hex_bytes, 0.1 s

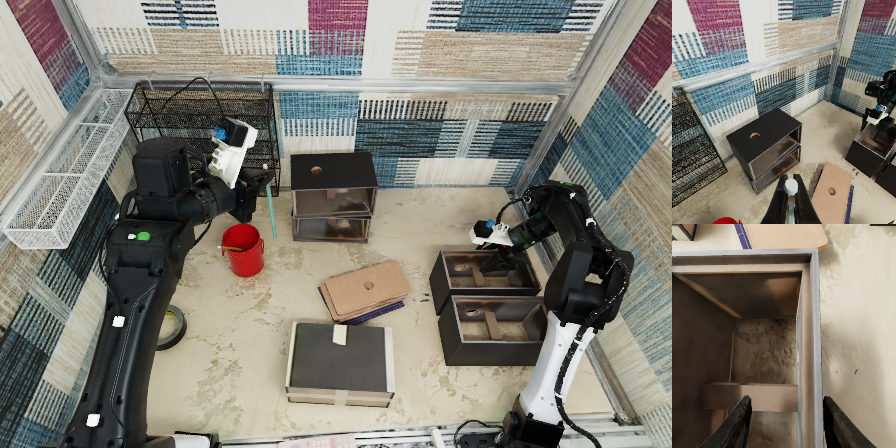R 387 773 539, -59 81 -4, -3 3 100, 52. L -102 444 474, 63 24 74, 76 0 -65, 4. Camera 888, 2 77 64, 100 -3 0

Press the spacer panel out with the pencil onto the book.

82E8047897B57CF7B6728800800800800800800FFF
